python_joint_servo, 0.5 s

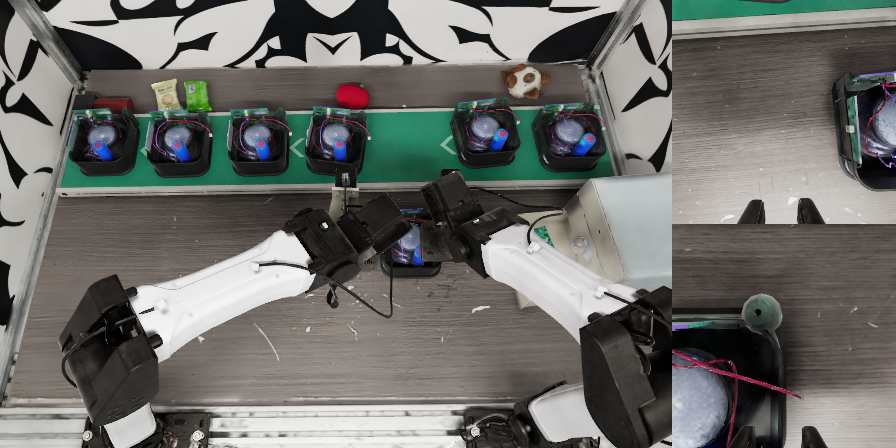R joints 25 90 51 -31 9 23, 314 -192 57, 37 0 -93, 0 -100 0, 21. L joints -57 109 88 -51 -23 -49, 287 -19 128, 48 -3 -88, -7 -100 0, 16. Camera -17 -20 881, 41 2 -91, -1 -100 -2
right.servo_j([0.430, 1.566, 0.887, -0.535, 0.160, 0.400])
right.gripper.move(0.021)
left.servo_j([-0.994, 1.897, 1.535, -0.884, -0.396, -0.859])
left.gripper.move(0.016)

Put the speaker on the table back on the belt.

right.servo_j([0.429, 1.607, 0.872, -0.497, 0.157, 0.398])
right.gripper.move(0.022)
left.gripper.move(0.017)
